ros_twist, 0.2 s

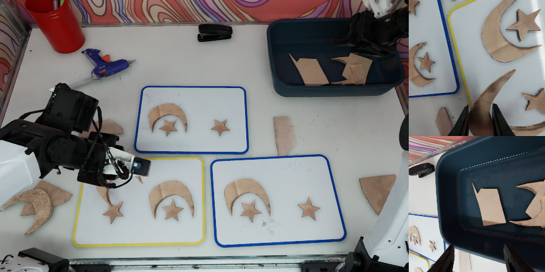R 509 -346 160, 37 39 -84, -3 -90 -43, 58. L 228 181 94, 18 -35 -92, -94 21 -26, 26. Camera -11 -3 718, 45 0 -89, -1 -100 -1

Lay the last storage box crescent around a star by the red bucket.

right_twist: {linear: {x: 0.036, y: -0.094, z: -0.027}, angular: {x: -0.30, y: -0.03, z: -0.02}}
right_gripper: {position: 0.059}
left_twist: {linear: {x: -0.030, y: 0.004, z: -0.023}, angular: {x: 0.27, y: 0.05, z: -0.30}}
left_gripper: {position: 0.015}
